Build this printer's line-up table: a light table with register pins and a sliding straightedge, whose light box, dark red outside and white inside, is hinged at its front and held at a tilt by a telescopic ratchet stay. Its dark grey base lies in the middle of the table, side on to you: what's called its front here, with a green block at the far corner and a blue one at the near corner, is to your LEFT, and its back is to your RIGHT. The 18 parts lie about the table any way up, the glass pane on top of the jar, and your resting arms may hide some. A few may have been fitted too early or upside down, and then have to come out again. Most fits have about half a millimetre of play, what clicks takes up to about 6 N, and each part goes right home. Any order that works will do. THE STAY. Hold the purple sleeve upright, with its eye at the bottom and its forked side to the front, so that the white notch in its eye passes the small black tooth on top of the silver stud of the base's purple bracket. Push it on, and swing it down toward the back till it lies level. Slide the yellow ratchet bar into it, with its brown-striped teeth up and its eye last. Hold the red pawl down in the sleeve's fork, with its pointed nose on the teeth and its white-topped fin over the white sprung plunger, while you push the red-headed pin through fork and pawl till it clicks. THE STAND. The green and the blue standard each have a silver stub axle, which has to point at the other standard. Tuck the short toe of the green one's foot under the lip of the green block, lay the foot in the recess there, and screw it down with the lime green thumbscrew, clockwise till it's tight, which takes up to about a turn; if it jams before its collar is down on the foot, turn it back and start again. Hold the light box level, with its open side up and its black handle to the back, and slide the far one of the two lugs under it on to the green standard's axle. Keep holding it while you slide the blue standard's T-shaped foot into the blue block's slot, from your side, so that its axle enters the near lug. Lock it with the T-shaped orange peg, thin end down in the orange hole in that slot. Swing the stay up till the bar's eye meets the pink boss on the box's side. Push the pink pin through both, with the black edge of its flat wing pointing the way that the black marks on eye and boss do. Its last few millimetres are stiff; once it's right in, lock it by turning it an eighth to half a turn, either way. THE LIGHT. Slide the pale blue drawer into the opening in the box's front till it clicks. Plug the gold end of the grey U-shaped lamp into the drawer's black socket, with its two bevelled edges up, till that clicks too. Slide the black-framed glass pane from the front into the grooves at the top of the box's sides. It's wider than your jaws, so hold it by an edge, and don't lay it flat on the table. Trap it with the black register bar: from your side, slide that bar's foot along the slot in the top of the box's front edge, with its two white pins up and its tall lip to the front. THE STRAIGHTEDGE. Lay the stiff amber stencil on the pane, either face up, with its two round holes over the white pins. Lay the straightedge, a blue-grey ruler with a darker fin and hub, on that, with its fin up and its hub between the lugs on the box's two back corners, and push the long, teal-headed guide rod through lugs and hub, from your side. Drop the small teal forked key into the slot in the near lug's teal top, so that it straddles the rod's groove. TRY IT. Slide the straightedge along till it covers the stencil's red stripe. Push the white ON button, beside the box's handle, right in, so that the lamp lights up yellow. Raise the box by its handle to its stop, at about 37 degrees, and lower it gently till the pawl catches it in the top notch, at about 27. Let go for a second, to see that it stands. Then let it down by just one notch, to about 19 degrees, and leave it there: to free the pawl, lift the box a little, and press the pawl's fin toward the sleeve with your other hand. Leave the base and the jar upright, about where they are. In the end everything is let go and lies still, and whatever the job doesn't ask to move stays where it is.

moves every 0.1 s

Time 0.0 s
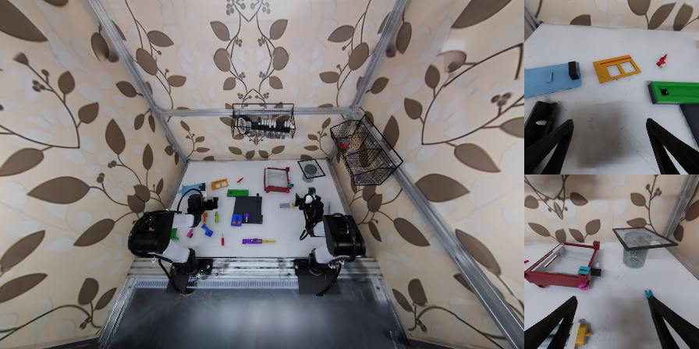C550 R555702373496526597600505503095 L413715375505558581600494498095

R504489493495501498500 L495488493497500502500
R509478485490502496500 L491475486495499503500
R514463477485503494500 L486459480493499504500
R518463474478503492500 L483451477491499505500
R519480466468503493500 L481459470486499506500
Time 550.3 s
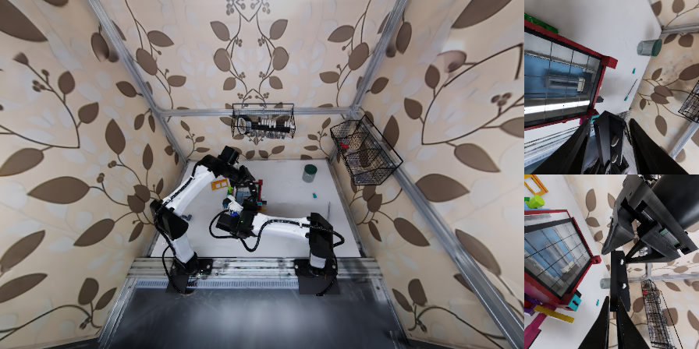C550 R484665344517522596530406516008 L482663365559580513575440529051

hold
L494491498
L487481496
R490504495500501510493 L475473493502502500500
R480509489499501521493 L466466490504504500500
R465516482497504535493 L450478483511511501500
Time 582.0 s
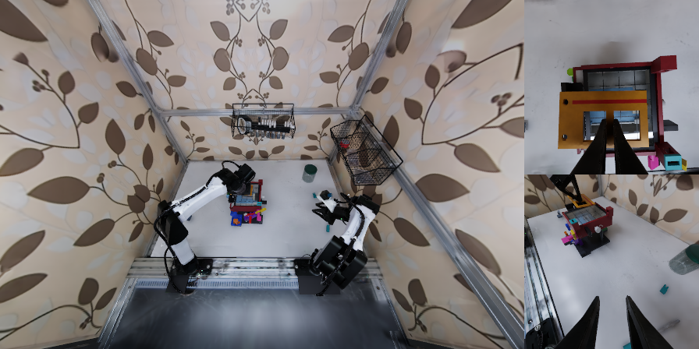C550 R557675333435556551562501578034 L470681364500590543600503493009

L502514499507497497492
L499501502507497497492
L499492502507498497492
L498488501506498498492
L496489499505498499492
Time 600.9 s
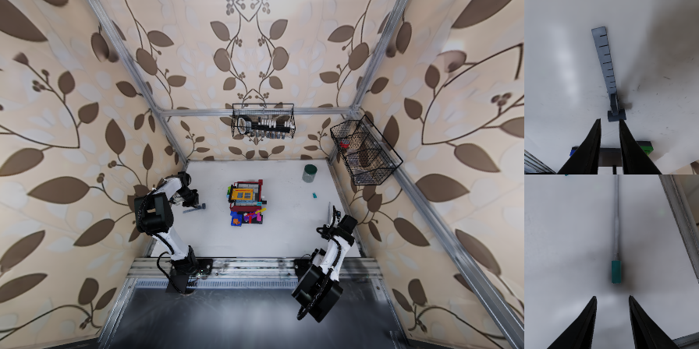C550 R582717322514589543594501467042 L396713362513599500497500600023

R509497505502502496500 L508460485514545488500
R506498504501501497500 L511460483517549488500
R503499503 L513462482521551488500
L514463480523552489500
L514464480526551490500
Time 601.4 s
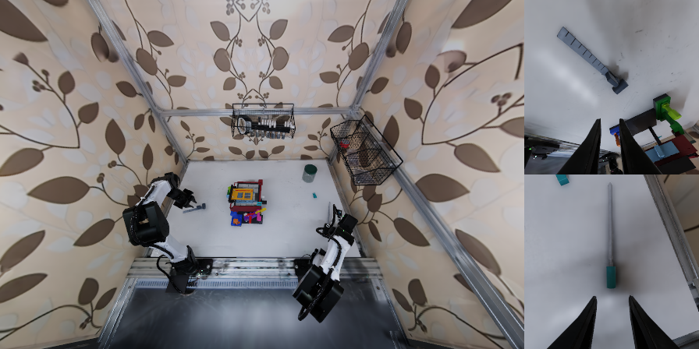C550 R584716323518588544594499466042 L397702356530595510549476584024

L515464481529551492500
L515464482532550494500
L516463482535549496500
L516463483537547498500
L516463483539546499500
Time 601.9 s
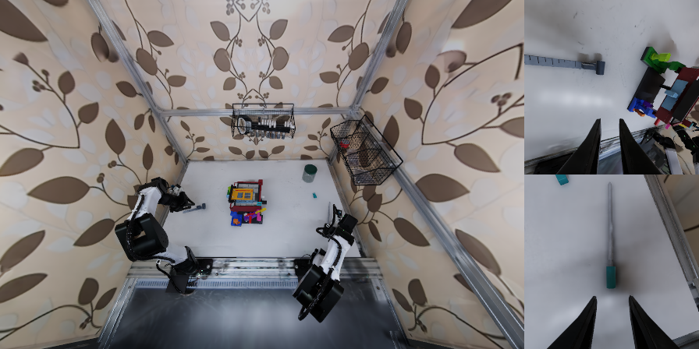C550 R584716323518588544594499466042 L400693350544587522581451531024

L516463484542544501500
L516463485544543503500
L516463485545541506500
L516462485547539508500
L516462485548536510500
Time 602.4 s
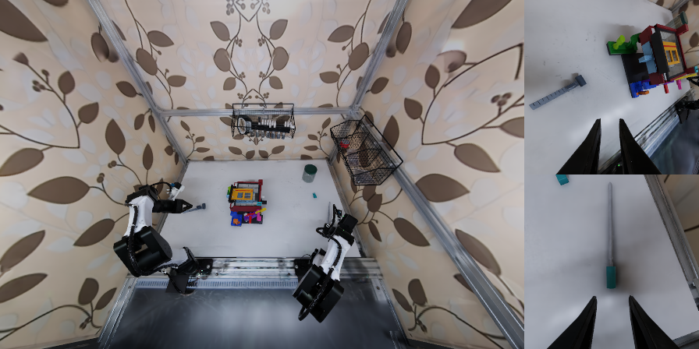C550 R584716323518588544594499466042 L402683344553576539584458466024

L517463485549534511500
L517464487547531512500
L516466488544528512500
L514473492532519508500
L512479495520512503500
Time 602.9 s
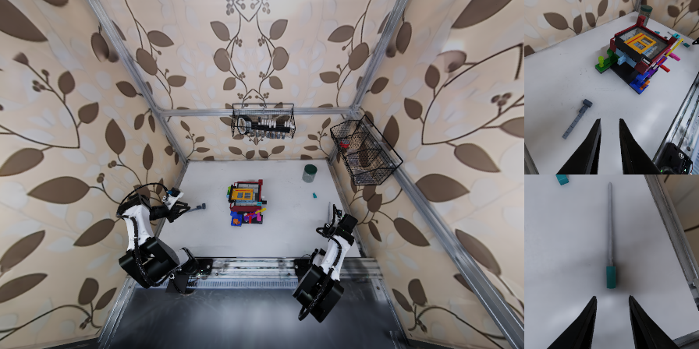C550 R584716323517588544594499466042 L404676339557563553571495430024

L511484497512507500500
L509486498507504498500
L507487498505502498500
L507487498504501497500
L505488499504500498500
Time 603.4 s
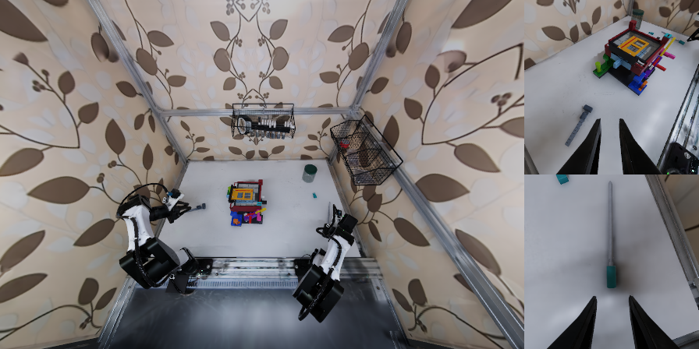C550 R584716323517588544594499466042 L406674339560559554567499426024

L503490499503499499500
L501493500
L500496501
L499498501
hold
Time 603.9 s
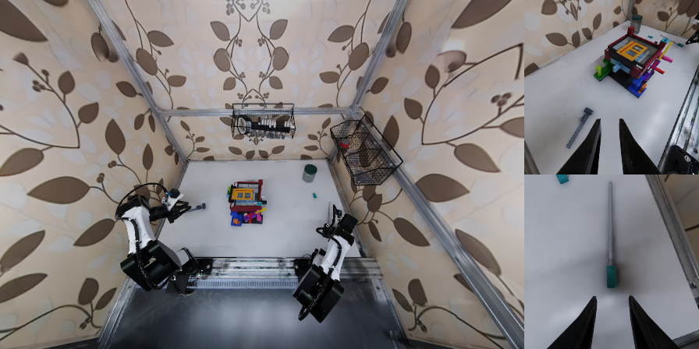C550 R584716323517588544594499466042 L407672339560557555567501426024

hold
hold
R501507503501499500500
R501514506501498500500
R501514506
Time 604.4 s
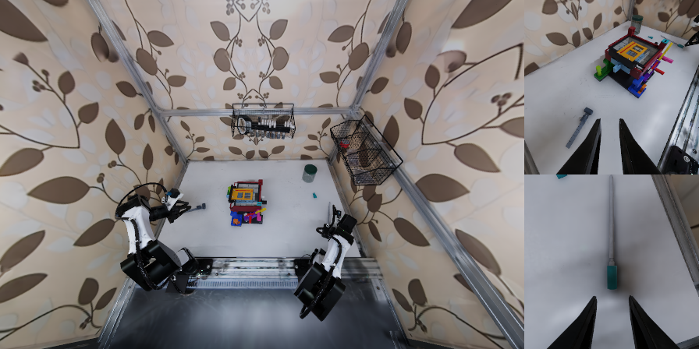C550 R583719323515589543594500466042 L407672339560557556568500426024

R503512509
R506507511504499498500
R507507511504500498500
R505505508503500498500
R505504508503500498500
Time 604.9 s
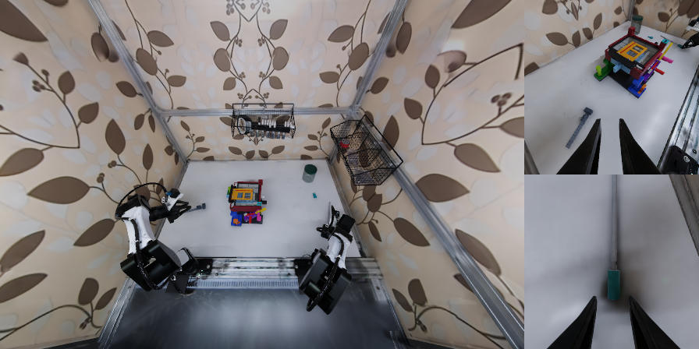C550 R583723325514589542595501468042 L407672339560557556568500426024

R505505508503500498500
R505506508503501498500
R504507508503501498500
R504505507503501498500
R505502505503501498500
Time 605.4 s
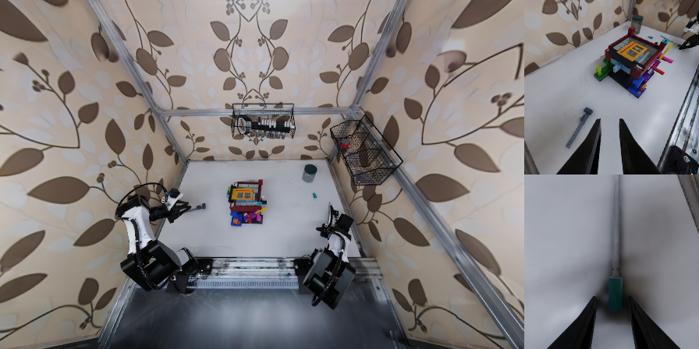C550 R584726327514589544595501469042 L407672339560557556568500426024

R504501503
R503501501
R502501501
R502501500
R502501500
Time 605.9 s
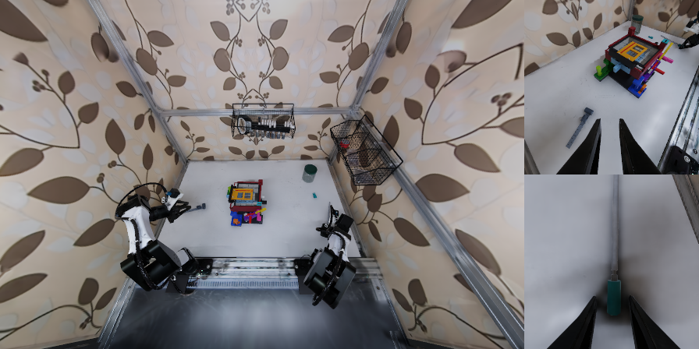C550 R584726327515588545595500469042 L407672339560557556568501426024

hold
hold
hold
hold
R499501499499501500460
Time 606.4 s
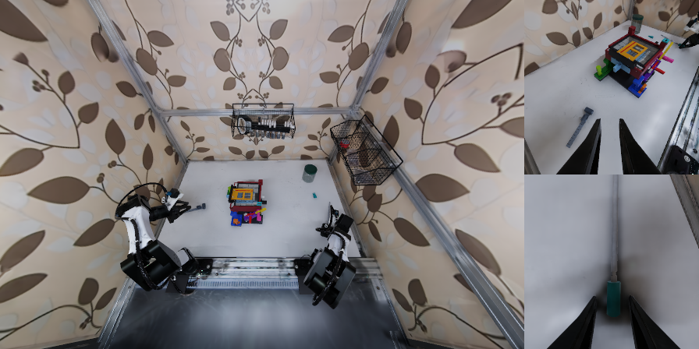C550 R584726328515588546595500469031 L407672339560558556568501426024

R499501499499501500460
R500501498499501500481
R501501498499500500485
R500501498499500500485
R500501498499500500485
hold
R500501498
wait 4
R499488499 L496512507498504503511
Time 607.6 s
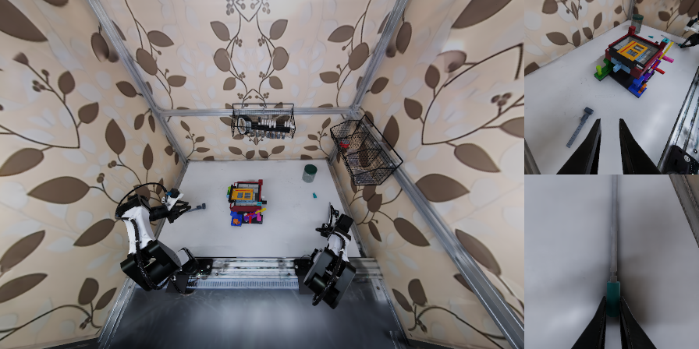C550 R584726328515588546595500468015 L407672339560558556568501426026

R499475499 L492523513496507506511
R492457497 L485541523493511511506
R486442497501499501490 L481553530492515515500
R471434493502498502490 L477561535492519519500
R457434486500498504490 L474565537493521521500
